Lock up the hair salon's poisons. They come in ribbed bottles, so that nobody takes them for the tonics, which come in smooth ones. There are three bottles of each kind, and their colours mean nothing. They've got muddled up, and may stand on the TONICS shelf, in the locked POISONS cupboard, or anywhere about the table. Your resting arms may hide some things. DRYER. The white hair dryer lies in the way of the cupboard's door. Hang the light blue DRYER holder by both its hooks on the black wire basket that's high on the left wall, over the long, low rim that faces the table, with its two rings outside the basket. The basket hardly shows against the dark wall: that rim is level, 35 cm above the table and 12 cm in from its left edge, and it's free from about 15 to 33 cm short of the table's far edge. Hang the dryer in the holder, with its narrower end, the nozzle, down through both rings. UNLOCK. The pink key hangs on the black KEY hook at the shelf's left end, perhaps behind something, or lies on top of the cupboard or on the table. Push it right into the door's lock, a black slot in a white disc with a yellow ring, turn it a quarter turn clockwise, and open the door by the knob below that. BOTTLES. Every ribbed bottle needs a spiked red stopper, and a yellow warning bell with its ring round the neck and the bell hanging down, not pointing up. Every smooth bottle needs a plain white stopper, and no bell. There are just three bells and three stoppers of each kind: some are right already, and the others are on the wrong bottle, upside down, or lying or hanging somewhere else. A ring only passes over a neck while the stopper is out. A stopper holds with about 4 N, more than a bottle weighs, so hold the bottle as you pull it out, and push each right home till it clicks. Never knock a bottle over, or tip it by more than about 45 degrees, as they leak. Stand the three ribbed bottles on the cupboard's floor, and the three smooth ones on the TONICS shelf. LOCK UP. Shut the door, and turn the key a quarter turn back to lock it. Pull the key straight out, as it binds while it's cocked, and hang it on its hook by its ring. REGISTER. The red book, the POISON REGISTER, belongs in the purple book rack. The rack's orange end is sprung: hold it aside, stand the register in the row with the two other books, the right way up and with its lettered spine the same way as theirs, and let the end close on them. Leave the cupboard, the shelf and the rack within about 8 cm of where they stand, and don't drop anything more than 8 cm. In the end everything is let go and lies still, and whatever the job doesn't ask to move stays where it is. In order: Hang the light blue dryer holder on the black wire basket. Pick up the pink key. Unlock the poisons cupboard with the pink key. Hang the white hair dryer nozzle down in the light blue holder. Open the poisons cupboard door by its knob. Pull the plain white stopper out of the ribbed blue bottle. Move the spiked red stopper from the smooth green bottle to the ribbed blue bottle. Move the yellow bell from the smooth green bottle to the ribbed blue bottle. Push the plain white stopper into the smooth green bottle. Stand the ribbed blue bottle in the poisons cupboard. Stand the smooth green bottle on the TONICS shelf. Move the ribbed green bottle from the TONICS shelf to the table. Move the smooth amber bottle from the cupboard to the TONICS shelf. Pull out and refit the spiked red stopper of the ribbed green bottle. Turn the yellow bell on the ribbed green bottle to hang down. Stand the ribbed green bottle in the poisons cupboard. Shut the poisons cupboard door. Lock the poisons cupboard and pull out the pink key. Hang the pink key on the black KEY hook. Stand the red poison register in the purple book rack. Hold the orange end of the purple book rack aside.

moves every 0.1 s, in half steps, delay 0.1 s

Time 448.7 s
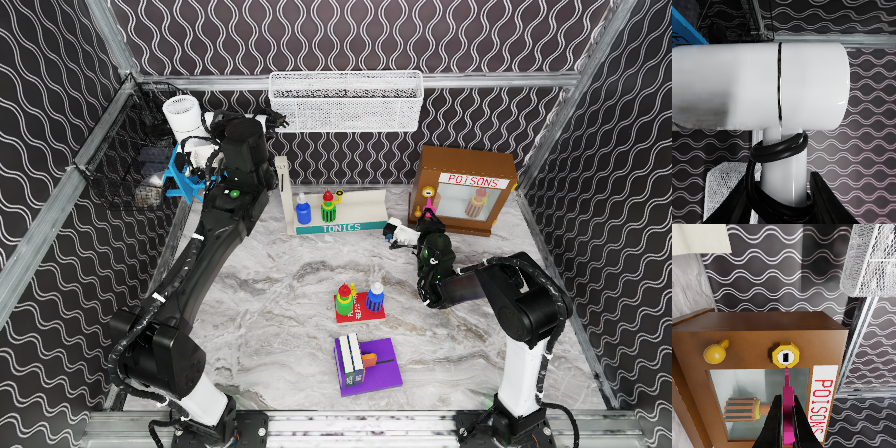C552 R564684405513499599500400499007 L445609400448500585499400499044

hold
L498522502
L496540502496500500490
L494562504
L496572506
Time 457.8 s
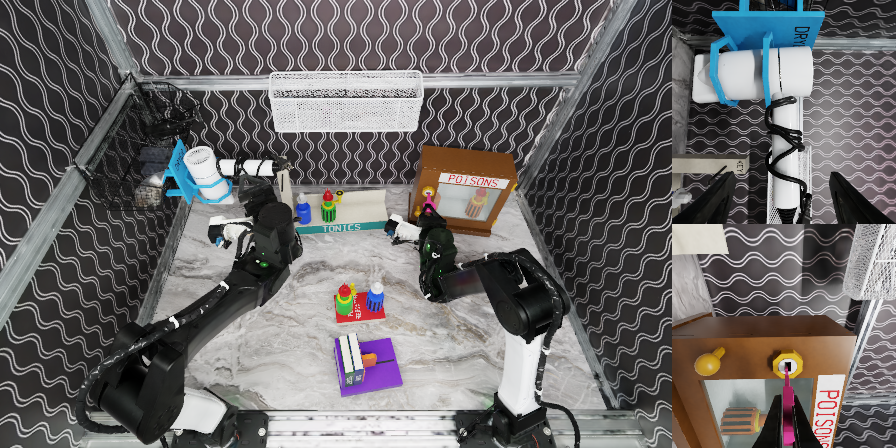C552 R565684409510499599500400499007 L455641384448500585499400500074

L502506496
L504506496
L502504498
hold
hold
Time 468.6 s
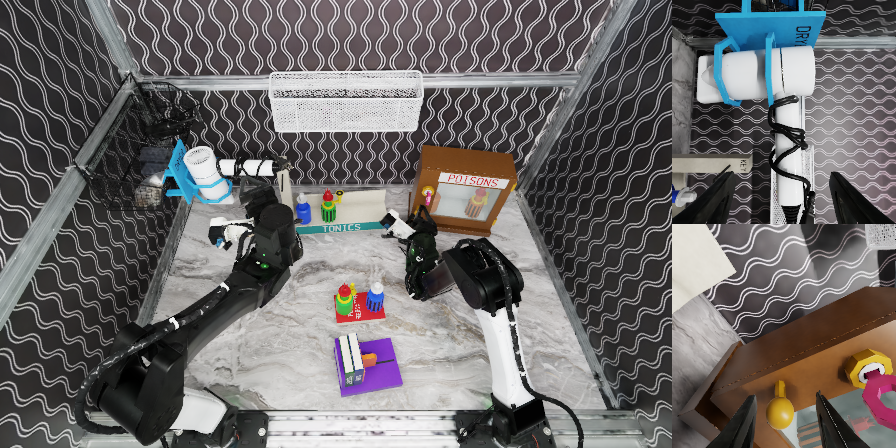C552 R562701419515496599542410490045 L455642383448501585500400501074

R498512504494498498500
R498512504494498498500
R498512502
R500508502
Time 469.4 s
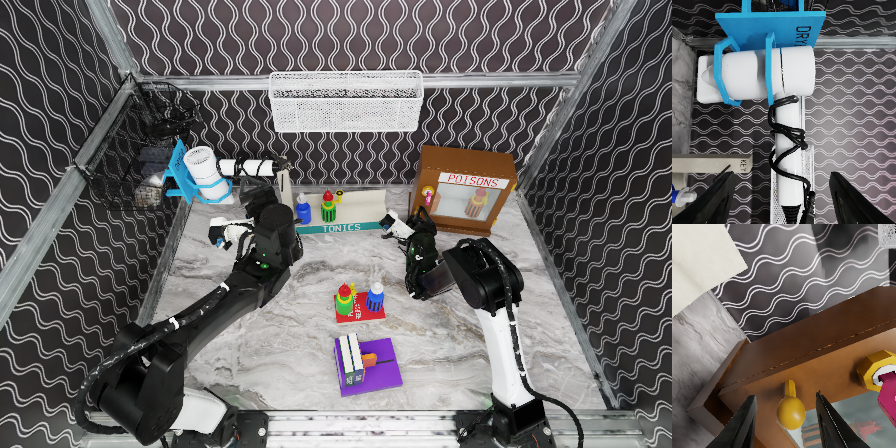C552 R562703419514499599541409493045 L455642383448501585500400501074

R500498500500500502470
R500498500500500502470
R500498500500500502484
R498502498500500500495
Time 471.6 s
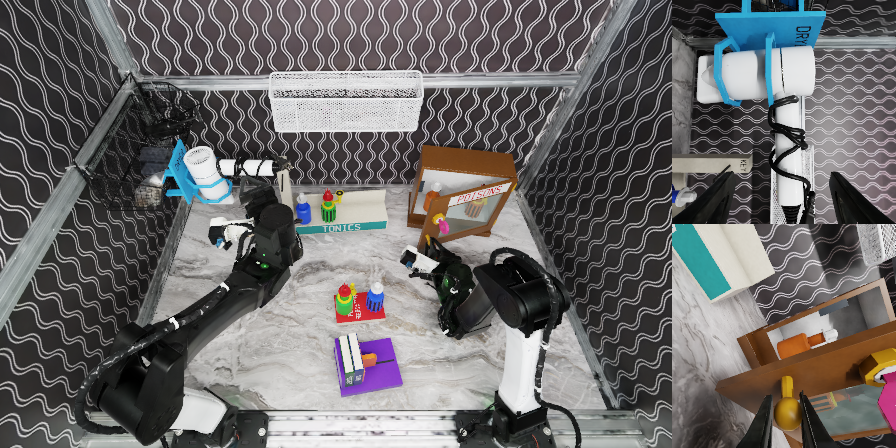C552 R570702388488511599540410515020 L455642383448501585500400501074

R550510426481492487500
R551510430483494485500
R559510433483496483500
R563510435482496481500
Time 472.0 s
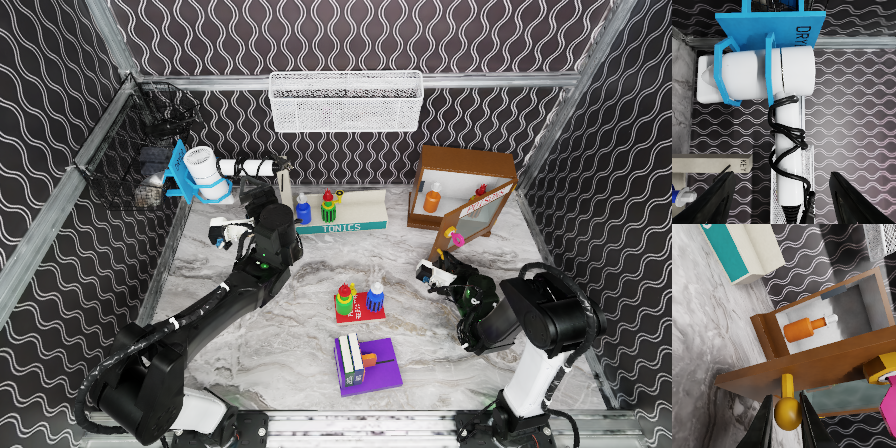C552 R577703378484519597536410524020 L455642383448501585500400501074

R565512439482498479500
R572512442482498477500
R576512446484498477500
R576514450486498477500
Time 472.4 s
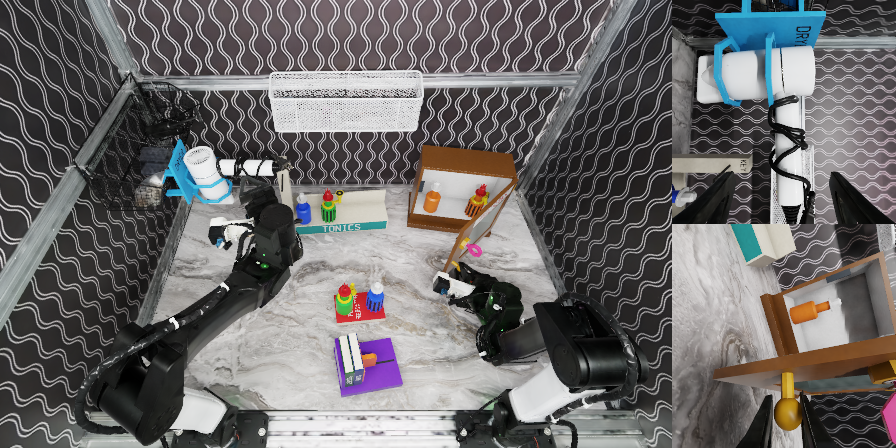C552 R586703370482526595530410531020 L455642383448501585500400501074

R583514455486500475500
R587512459486500473500
R587514461486502473500
R594514468488502471500
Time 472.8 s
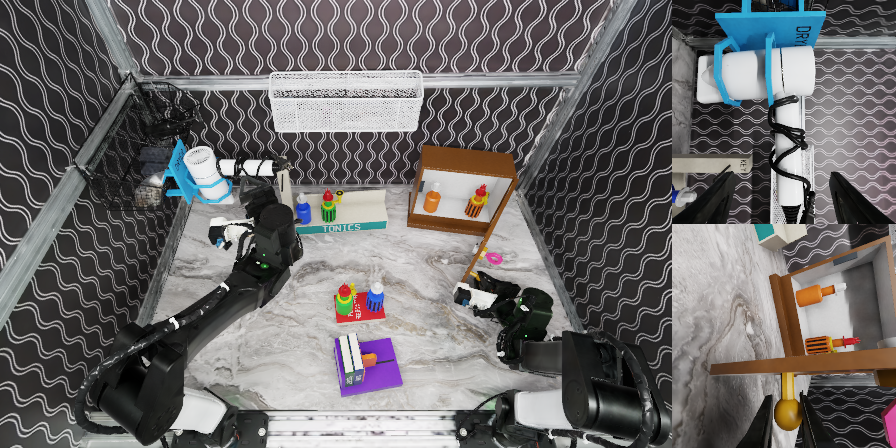C552 R600703363483532593522409536020 L455642383448501585500400501074

R588514475488500471500
R585512479490500473500
R565512487490502475500
R557512491490504477500
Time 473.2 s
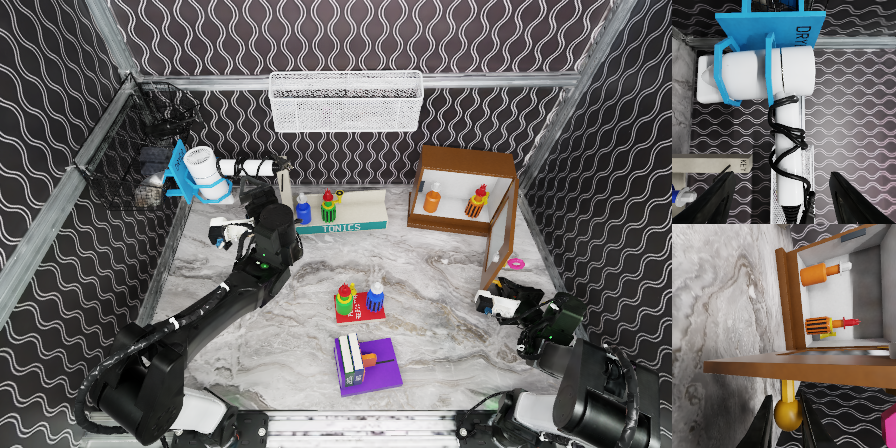C552 R609703360483535592515409538020 L455642383448501585500400501074

R552512496492502479500
R554512496492504479500
R550512498492504479500
R546512498492506481500
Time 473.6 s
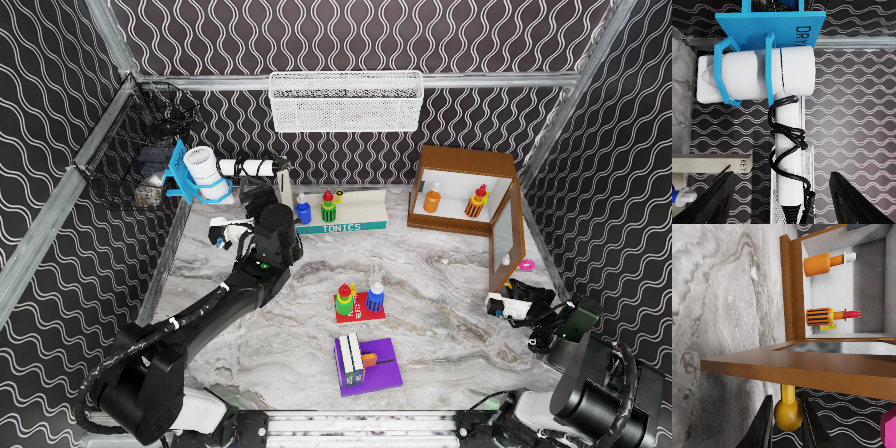C552 R615703359483537591510408539020 L455642383448501585500400501074

R542512499492506481500
R540512499493506483500
R538512499493506483500
R536512499493506485500
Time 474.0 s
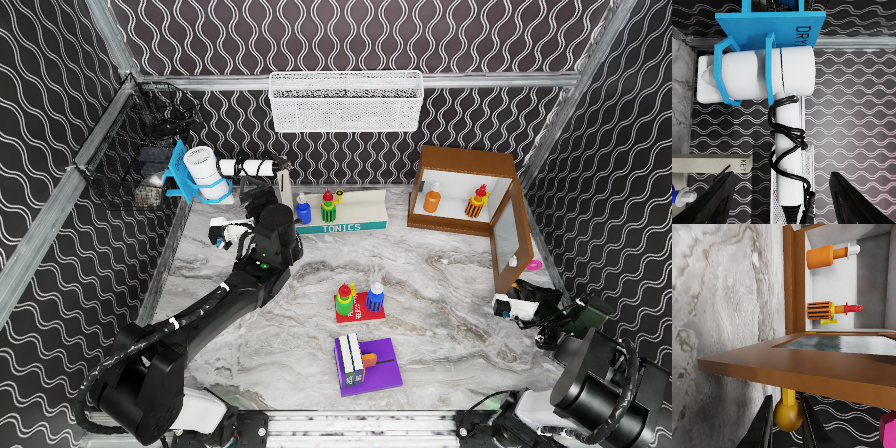C552 R619703359484537591507408539020 L455642383448501585500400501074

R532512499493506485500
R524512500493506487500
R516512499493506491500
R512512499493506491500
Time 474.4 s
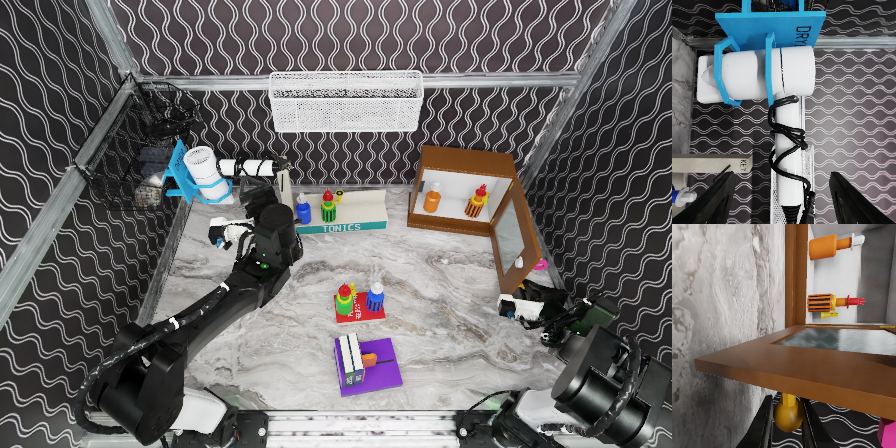C552 R621703359486538591505408539020 L455642383448501585500400501074

R512512499493506491500
R512512499493506491500
R512512499493506491500
R512512499493506491500
R512512499493506491500
R506506498496502496529
R500500498500500500529
R496498498502498500517
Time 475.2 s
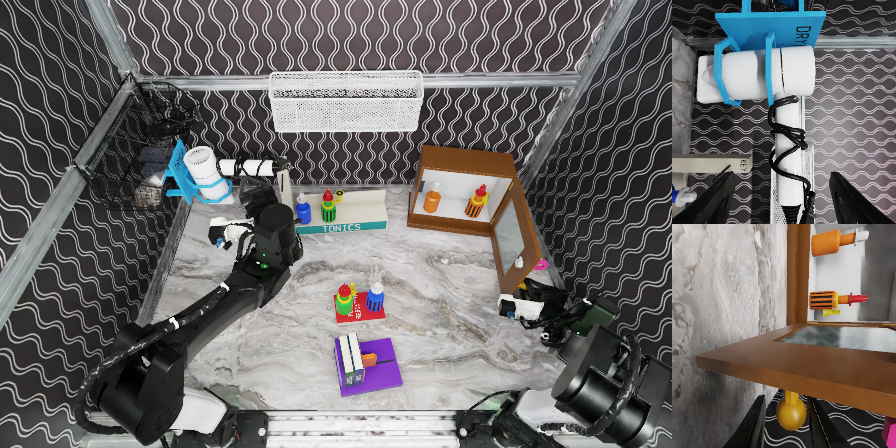C552 R622704359487539591506409540048 L455642383448501585500400501074

R496494498
R496494498
R494494498
R494494498
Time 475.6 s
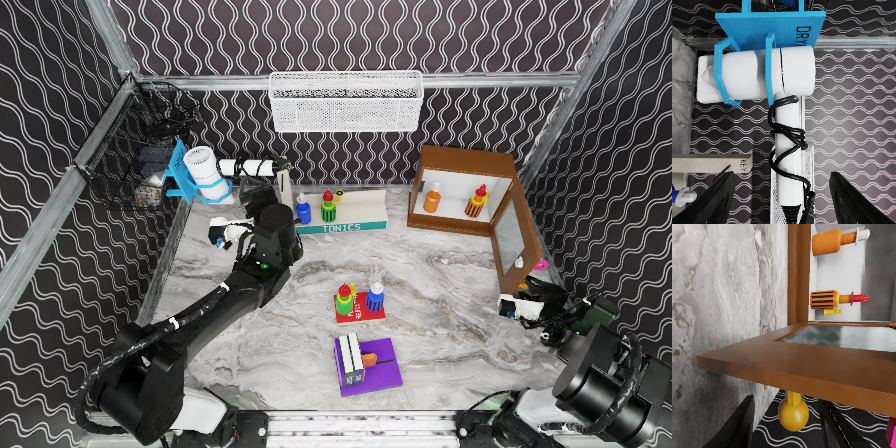C552 R622704359487539591506408540048 L455642383448501585500400501074

R494494498
R494494496
R494496498
R494496498
R496496498
R498498496
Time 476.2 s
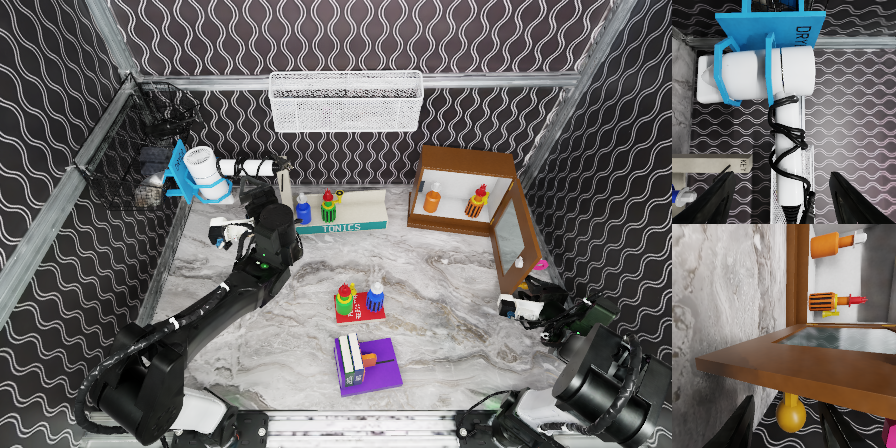C552 R622703359486538591505408539048 L455642383448501585500400501074

hold
R498504498
hold
hold
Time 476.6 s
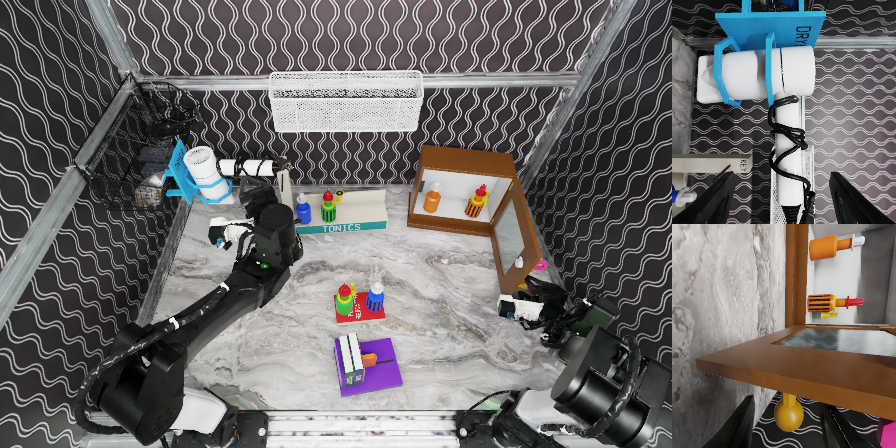C552 R621703359486538592504408539048 L455642383448501585500400501074

hold
R506492475 L521510492495512510500
R508482451 L541522483492524523500
R486482431495496508500 L554528478488532531500
R456492425491490517500 L561520479491536533500
R441512439488486523500 L551502486496530526500
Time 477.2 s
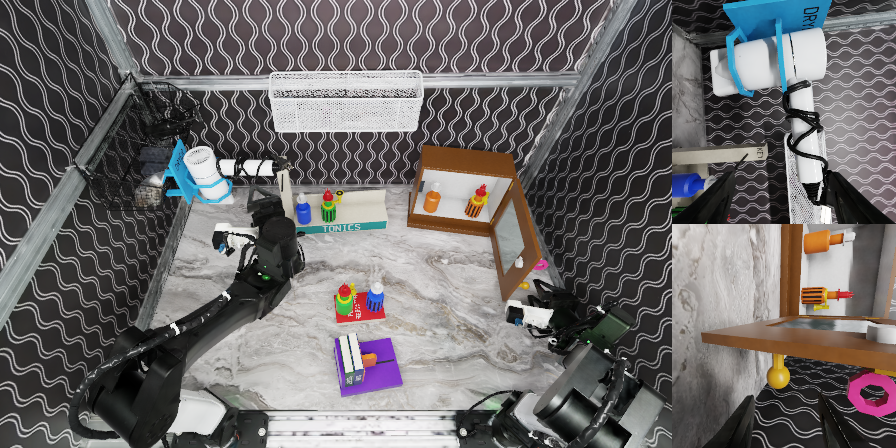C552 R622697350487536592503407537048 L461648380459502591513401508074

R423530446484484531500 L547500488496528524495
R412536455483482535500 L545502488496528524495
R404534455483482537500 L547506486494528525500
R429522468486486529500 L535504489498522520500
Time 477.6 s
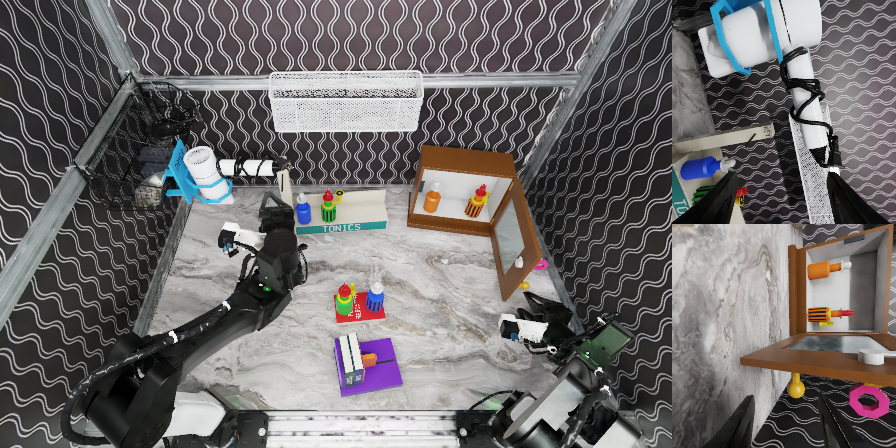C552 R612700344478539590510410541048 L466650378469501595523403509070

R425518470484486529500 L537504489496524520500
R417518468483486533500 L539508487496526522500
R409518467483484535500 L545508484494528525500
R405518465479484542500 L549514484492532529500
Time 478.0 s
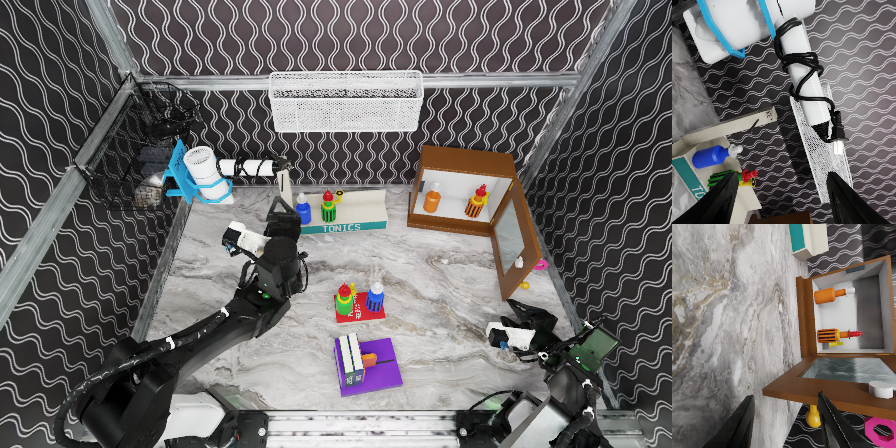C552 R601701340467539586514412545048 L471652376479502598533406509070

R405518467476484546500 L551518484491534533500
R420516472475488542500 L543520485490530529500
R420510478471488544505 L547522484489534533495
R416506483470486547505 L551524482487536537495
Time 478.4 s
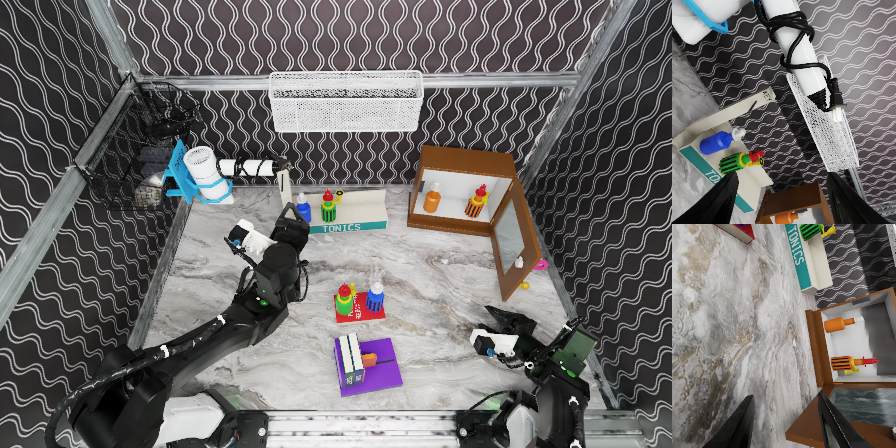C552 R588703337453539579522418553050 L476654374492504600545411507068

R413502489468486549500 L555528480485542541495
R420498498466488549500 L557532479485544543500
R433488513466490547500 L557534479484546545500
R444482527465492545500 L553536480484546545500
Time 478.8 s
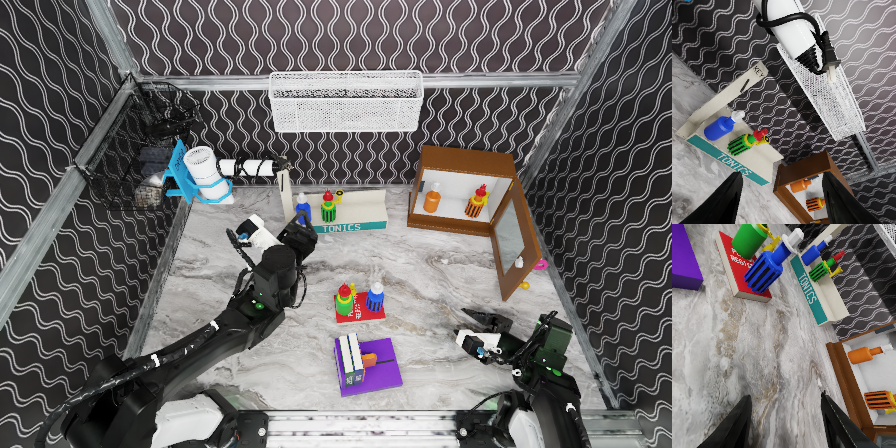C552 R572702335433536565530433568052 L483656372510510599560420502063

R453476540467492543500 L549532480484544545500
R456462552473490540500 L547524480485544543500
R461446565479488540505 L543514485487544541494
R462438573485484539505 L541504487489544541494
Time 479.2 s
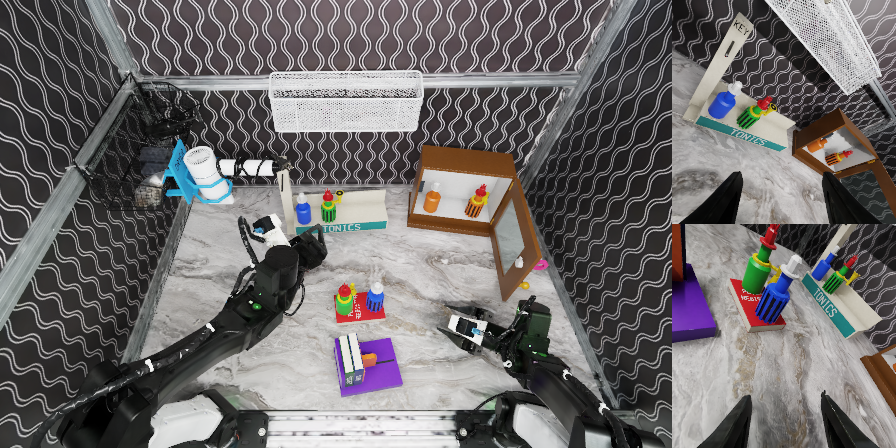C552 R564703339422534552536457583055 L489663369527524593576435495060

R462442573483482539505 L539502485491546539494
R459446569483478539500 L539506483491546539500
R457456562481474538500 L539512483489546541500
R456468554479472538500 L539514483487546541500
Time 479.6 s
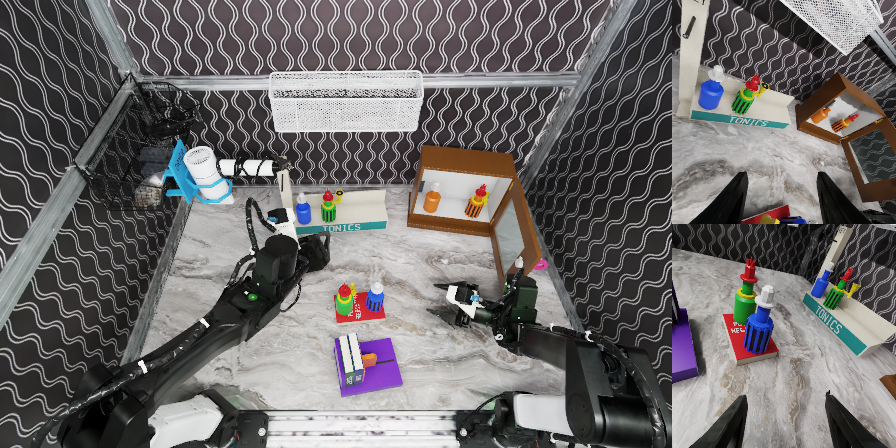C552 R558698350412524541535474590059 L494664367540535585584448482055

R447490534477468534500 L539518485487546541500
R437508519474466530500 L537524483485544543500
R432522497476468522505 L533526483487540539494
R431530487479470516505 L531522484489538535494
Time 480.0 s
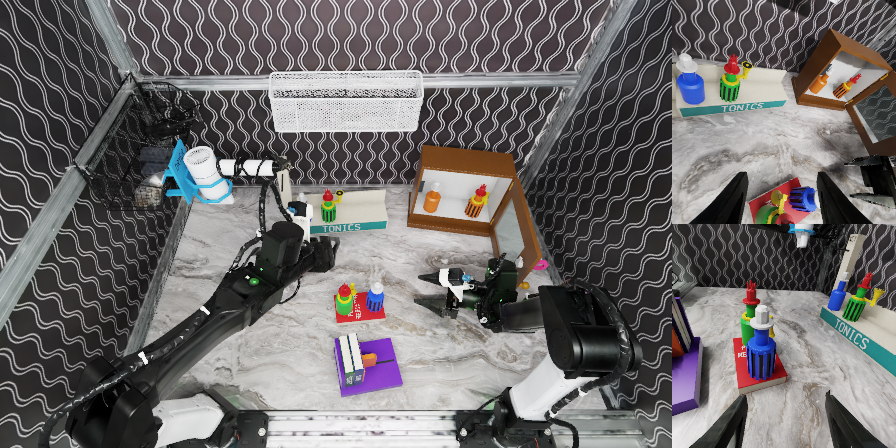C552 R548703353403514521520495598062 L499667365548551571587464467050

R436532481483474511500 L527520482490534531500
R457518491491484509500 L531518482489536533500
R480504502496492506500 L535518481489540535500
R495490508 L540520479487542537500
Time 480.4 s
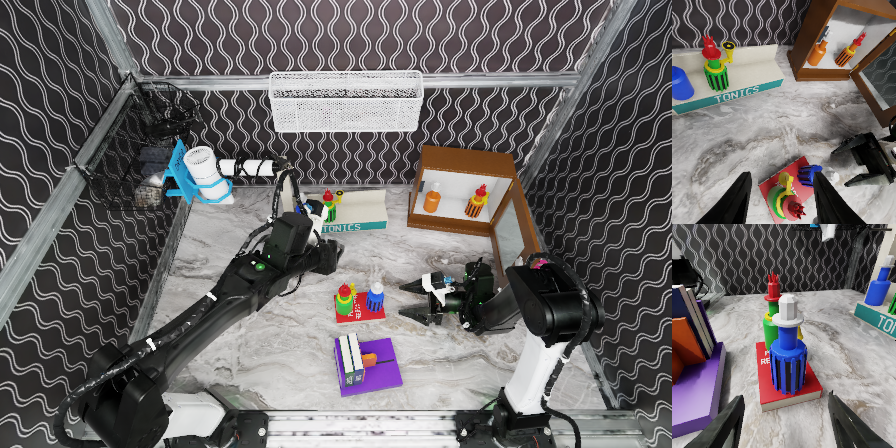C552 R542707350401512511512501599064 L502669364549561562587474457049

R497492508 L544526472485546539500
R497496508 L544530468485546539495
R497500508 L542532469485546539495
R498502506 L541534465485546539500
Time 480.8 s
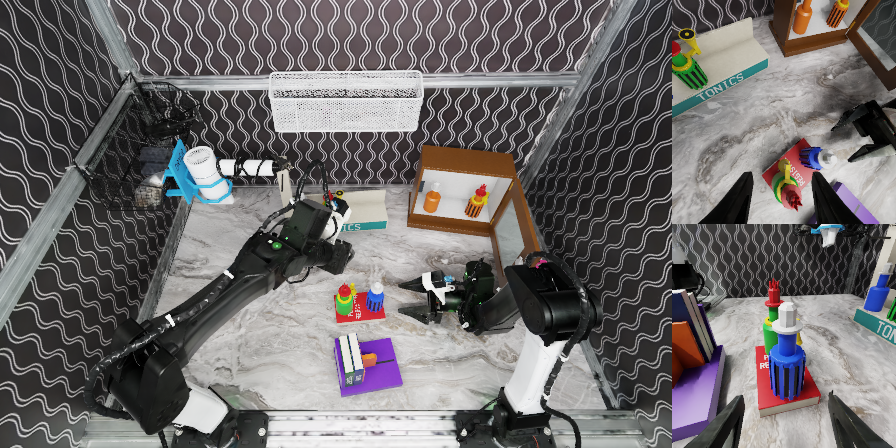C552 R541705351401511511511500599064 L509672362548574548580486442044

R498504502 L541534465483546539500
L541534465483546539500
L541534465483544541500
L537534463483542539495
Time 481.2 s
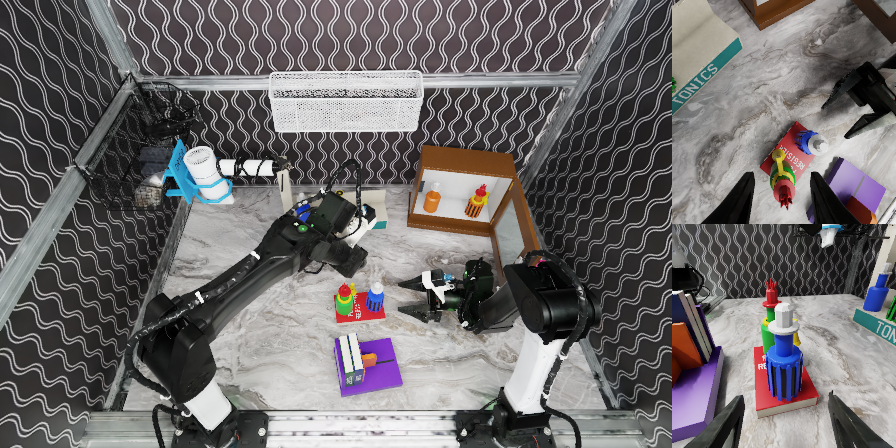C552 R541706351401510511511501599064 L517676359542585533568495426044

L529532464485536537495
L518530469487530533500
L504524476490520523500
L502520480492518521500
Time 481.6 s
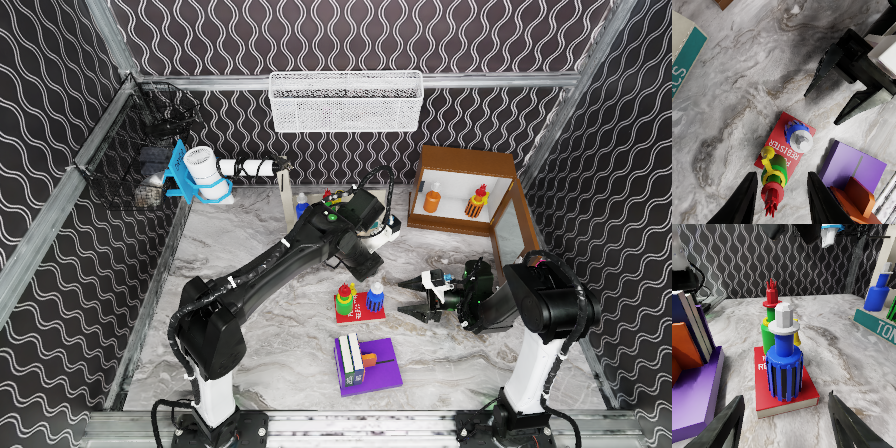C552 R541706351401510511511501599064 L522679355533592521555499417040

L505518484493516519500
L515514487493516517500
L515518485493516517500
L513518485491516517500
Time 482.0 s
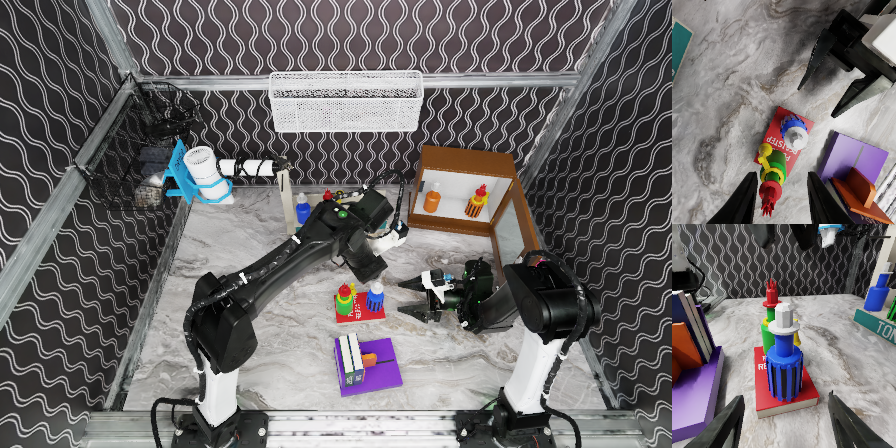C552 R541706351401510511511501599064 L524680354530594518550500414040

L511518485491516519500
L507516487493512515500
L501514486495508510500
L495512488495506508500
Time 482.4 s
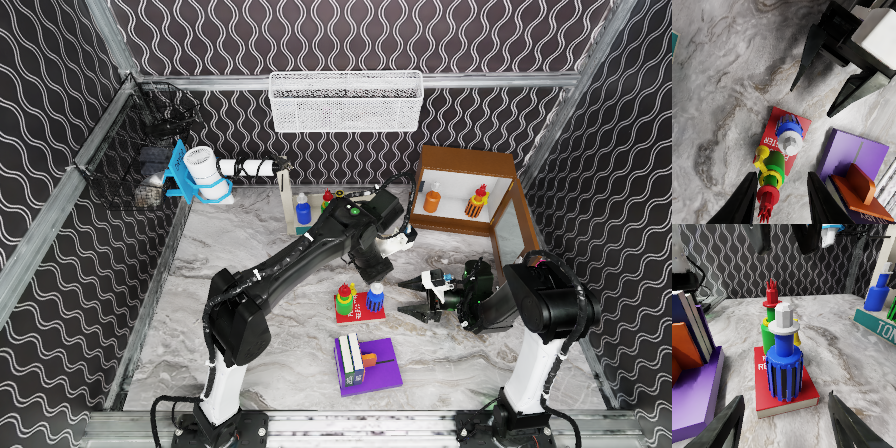C552 R541706351401510511511501599064 L525681353526596514546501411040

L497510492496504506500
L499510492496504506500
L500508494496504506500
L502508494
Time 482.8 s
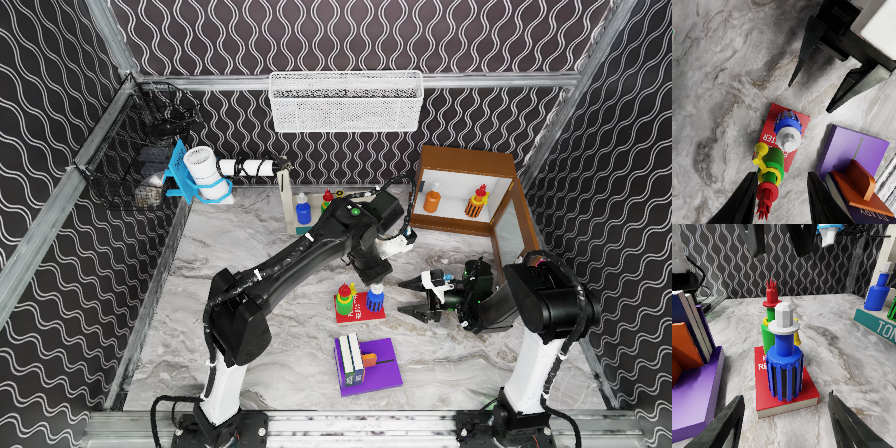C552 R541706351401511511511501599064 L525681352524596513545501411040

L502506496
L500504498
hold
hold
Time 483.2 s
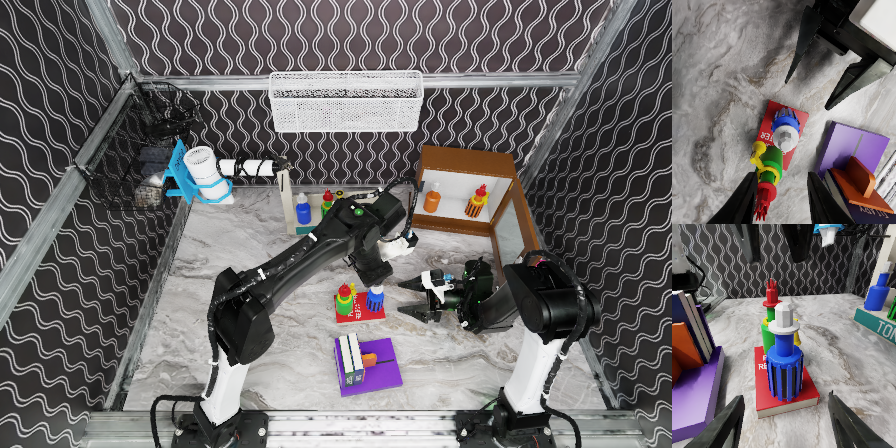C552 R541706351401511511511501599064 L525682352523597512544501410040

hold
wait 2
R474510500
R454516500
R452516504
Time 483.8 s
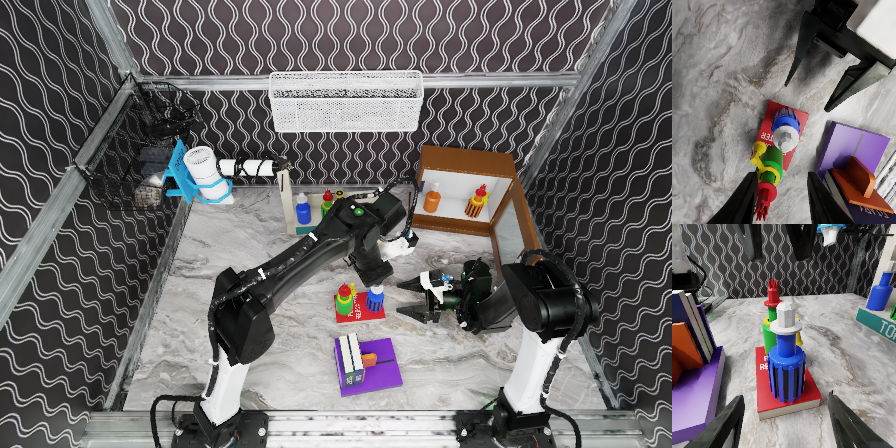C552 R536709349401511507507504600064 L525682352523597512544501410040

R459506513506508500500
R468496523510510501500
R468496523510510501500
R476498520508508501500
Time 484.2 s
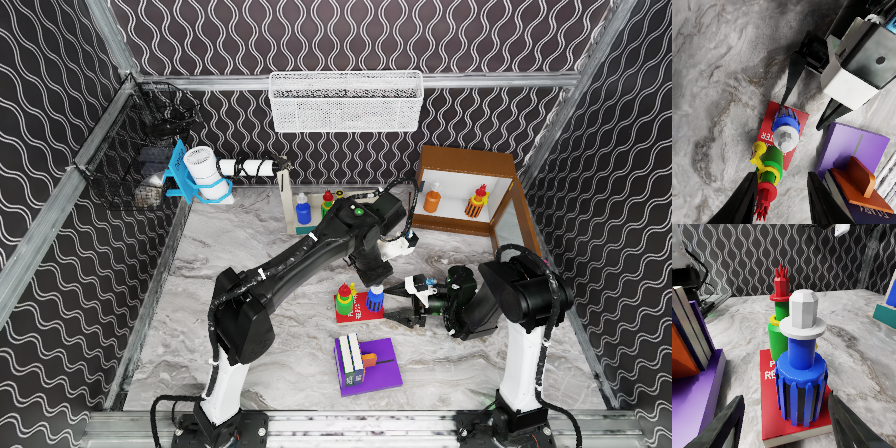C552 R531710349401511506507503600064 L525682352523597512544501410040

R481496520506510502500
R485496519504510502500
R485496517504508502500
R485498515504508500500
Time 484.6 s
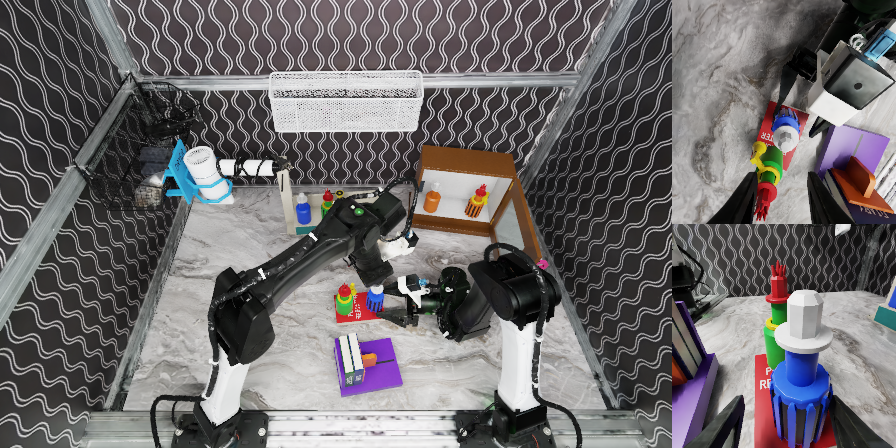C552 R527711350401511507508503600064 L525682352523597512544501410040

R485498515504506500500
R485498513504506500500
R489498513504506500500
R495500512502508500500
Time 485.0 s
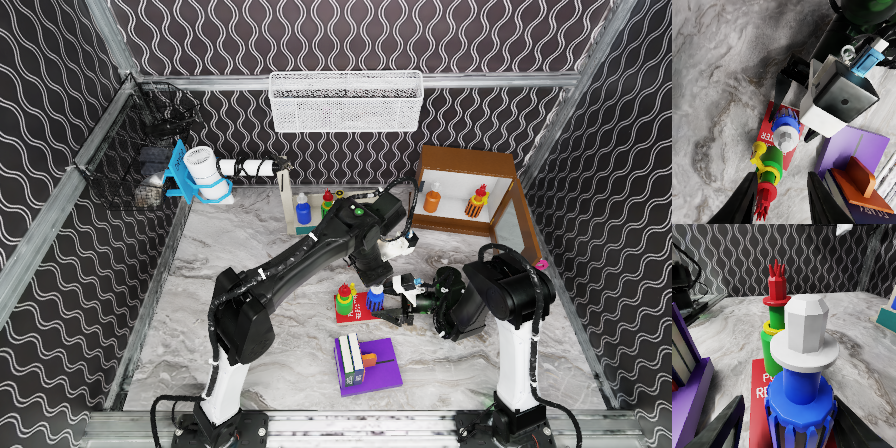C552 R525711350401511507508502600064 L525682352523597512544501410040

R501498512502508502500
R503498512504508502500
R501496510504506502500
R501494510504506502500
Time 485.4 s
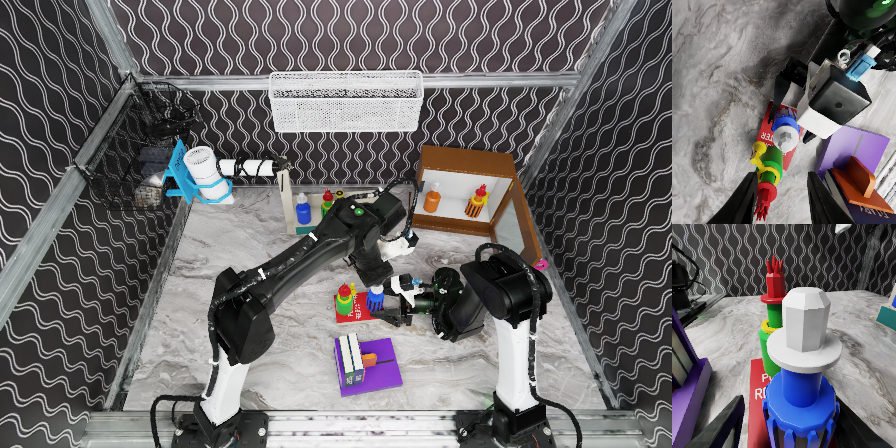C552 R524712351401511509509502600064 L525682352523597512544501410040

R503494508
R502496506
hold
hold
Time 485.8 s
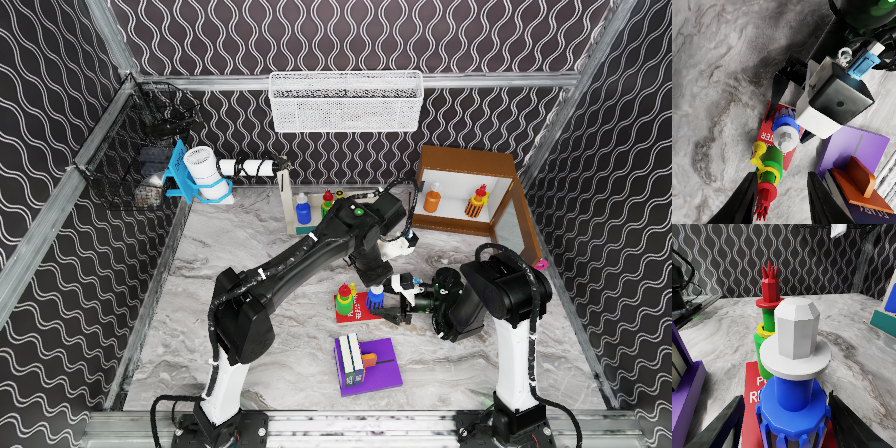C552 R524711352401510511511500599064 L525682352523597512544501410040

hold
R502502498500500498472
R502502498500500498472
R500502498500500498485
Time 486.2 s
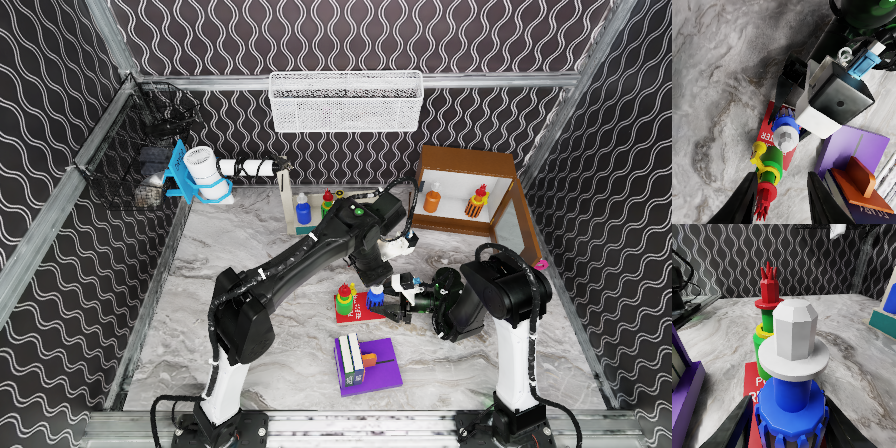C552 R524711352401510511511500599044 L525682352523597512544501410040

R500502498498500498493
R502502498498500498493
R502502498498500498492
hold
hold
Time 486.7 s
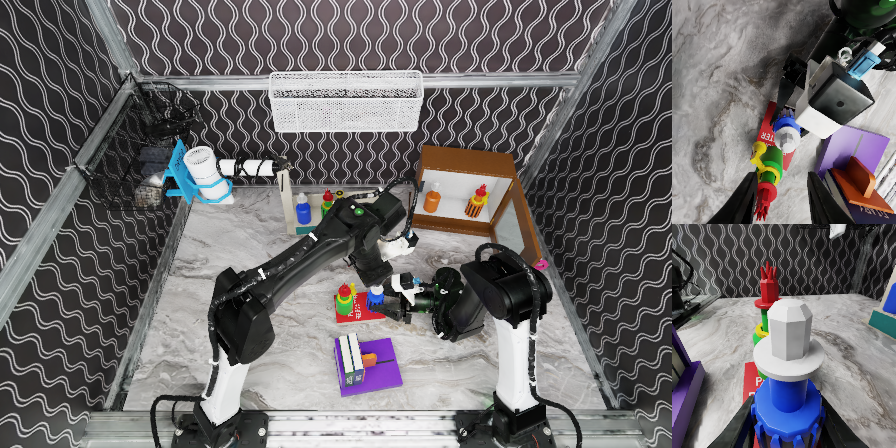C552 R525711352401510511511500599044 L525682352523597512544501410040

hold
hold
hold
hold
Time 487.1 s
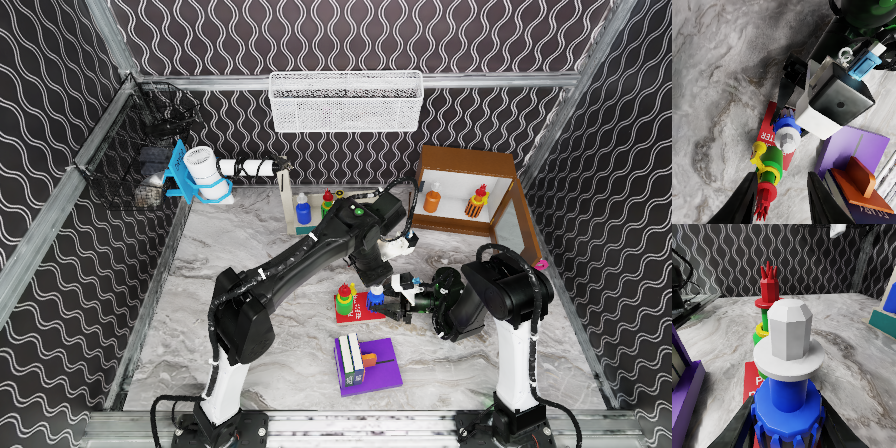C552 R525711352401511511511500599044 L525682352523597512544501410040

R500506498 L506518500504514494500
R500510496496500498490 L510532497505524490500
R500512496 L509536493505528488500
R502512498 L512518495505524488500
R502510498 L516494501509516483500
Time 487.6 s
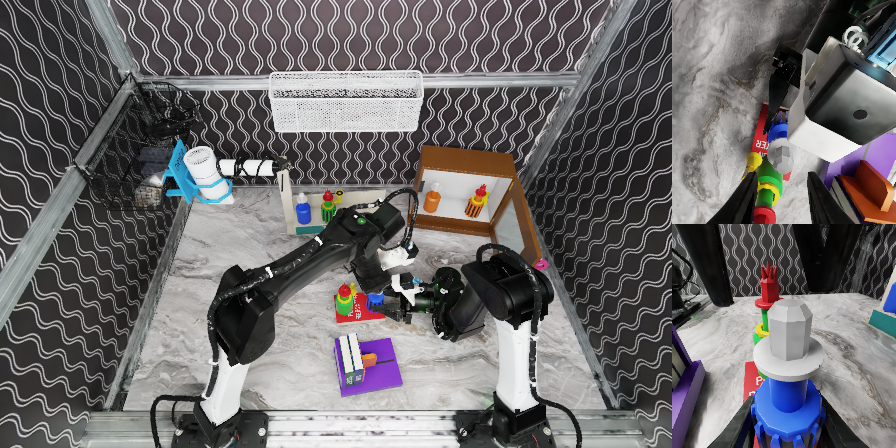C552 R525711352401511511511500599044 L527692351525597509533500406040

R500510498 L514488503509510485500
R500510496 L508492499505508490500
R500510498 L506494498503506492500
R500510498 L504496496501506492500
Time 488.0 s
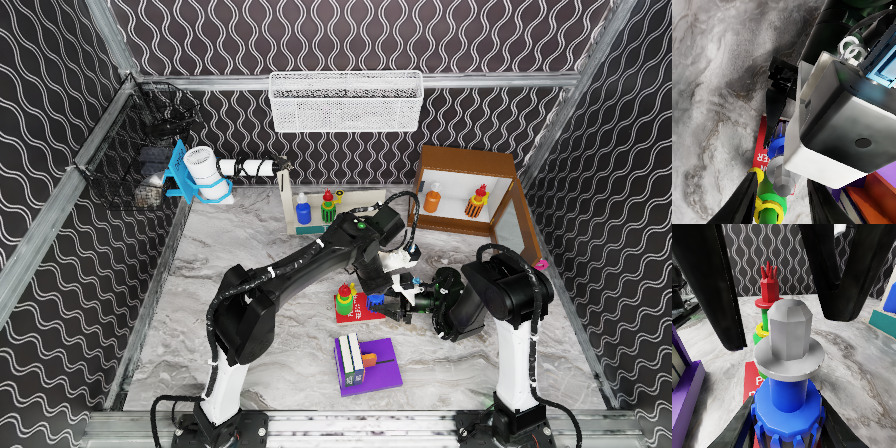C552 R525711352401511511511500599044 L528693352528595511531502405040

R500510498 L501504492500504494500
R502510498 L499504492500504494500
R502510498 L499498492500504494500
R500510498 L499494492500504496500
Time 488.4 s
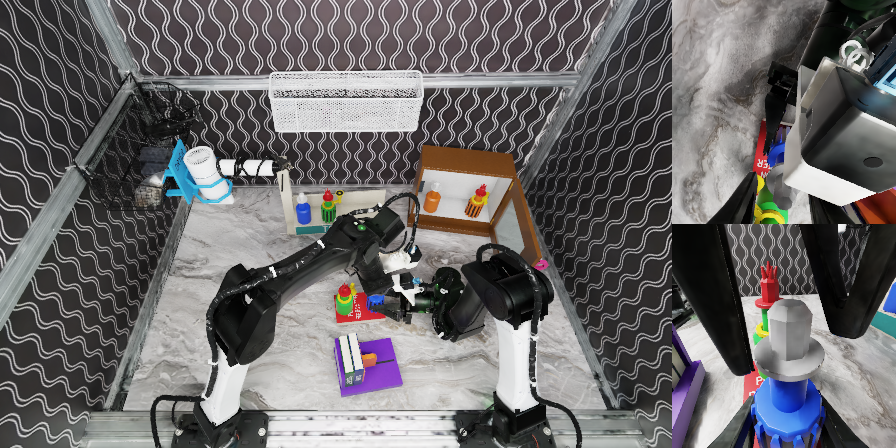C552 R525711352401511511511500599044 L529695352529595511530501405040

R500508498 L497490492
R500508498 L497490490
R500508498 L495490490
R500508498 L495490492
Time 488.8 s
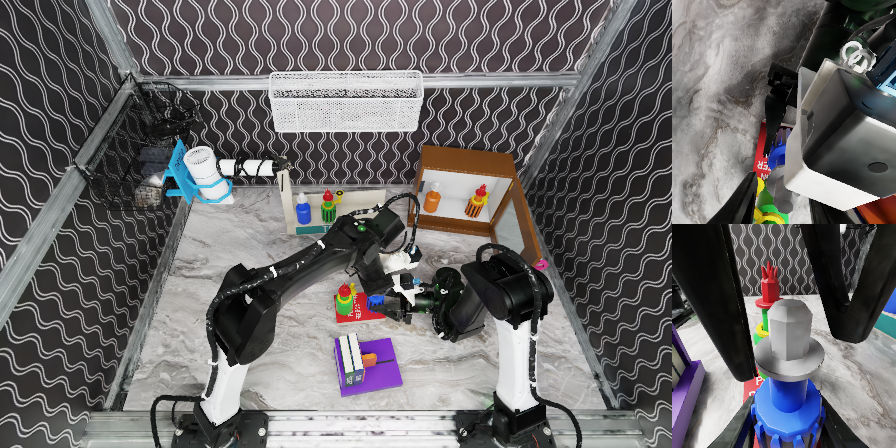C552 R525711352401510511511499599044 L529695352530595510529501404040

R500508498 L495490492
R500508498 L496490494
R500508498 L498488496
R500508498 L498492498
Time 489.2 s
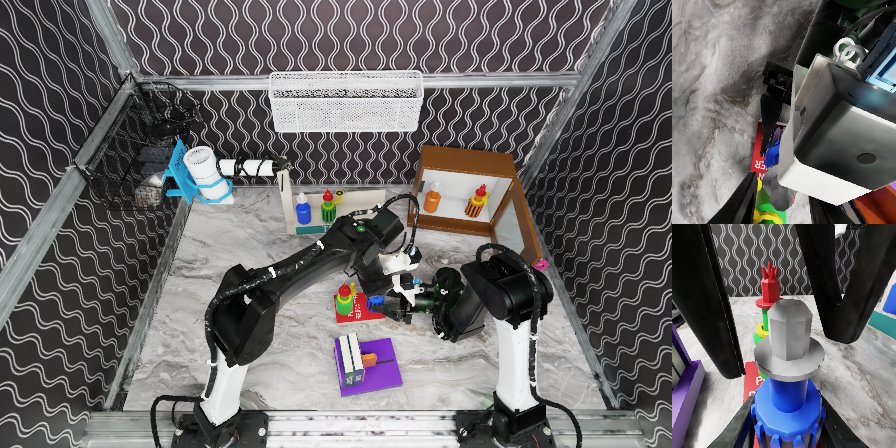C552 R525711352401510511511499599044 L529694352531595510528501404040

R500508498 L498496500
R500508498
R500508498
R500508498
R500508498
R500508498
R500508498
R500508498
R500508498
R500508498
R500508498
R500508498
R500508498 L500502500500500500461
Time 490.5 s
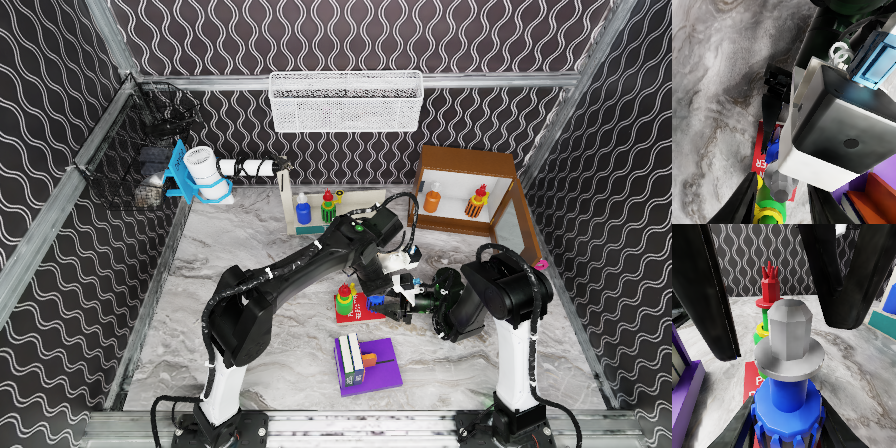C552 R525711352401510511511499599044 L529693352531594510529501404040

R500508498 L500502500500500500461
R500508498 L500502500500500500485
R500508498 L500502500500500500486
R500508498 L500502500500500500486
R500508498 L500502500500500500486
R500508498
R500508498
R500508498
R500508498
R500508498
R500508498
R500508498
R500508498
R500508498 L500496500
R500508498 L500490500
R500508498 L500484500
R500508498 L498482500
R500508498 L498476500
R500508498 L498470500
R500508498 L500464500
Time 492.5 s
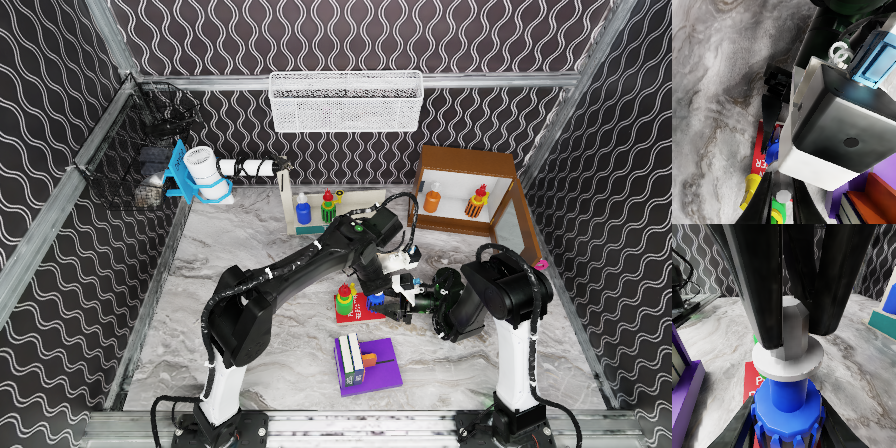C552 R525711352401510511511499599044 L529693351531594510529501404016

R500508498494500498490 L500462500
R502508500494500498490 L500462500
R502508500 L500466502
R502508500 L500468502
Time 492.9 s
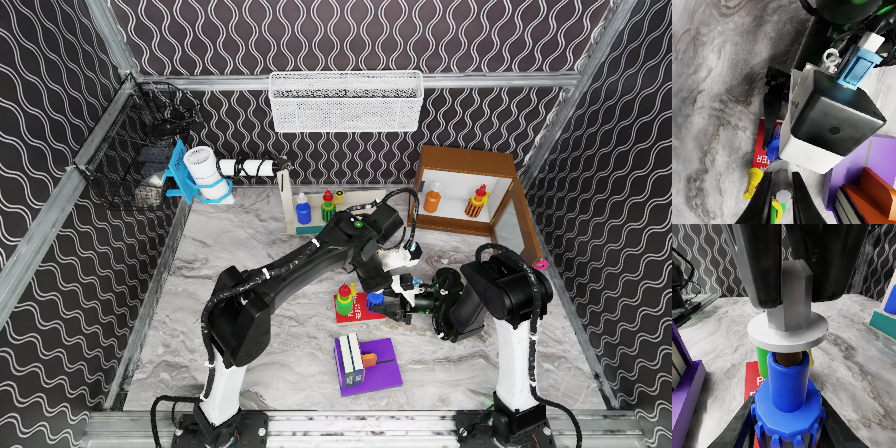C552 R524711352401510511511499599044 L528689351531595509529500404016

R502508500 L502468502
R500508500 L502472502
R500508500 L502472502
R502508500 L502470504
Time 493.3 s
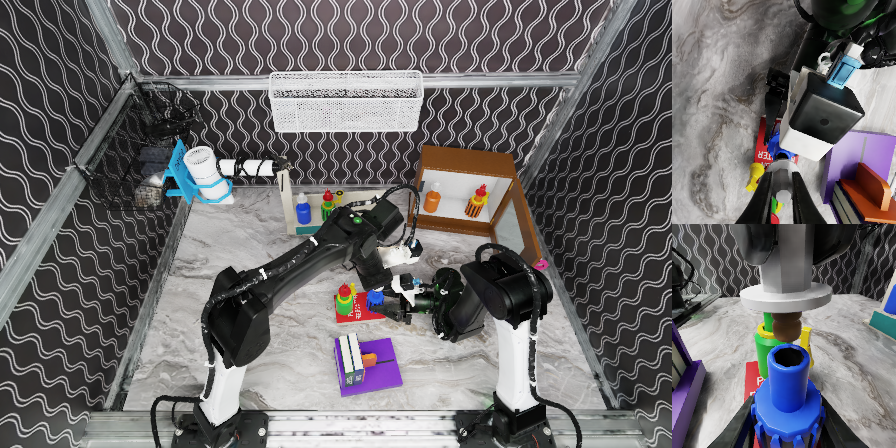C552 R524711352401510511511499599044 L528686351531595510529500404016

R502508500 L502472504
R502508500 L502482502
R502508500 L502492502
R502508500 L502496502
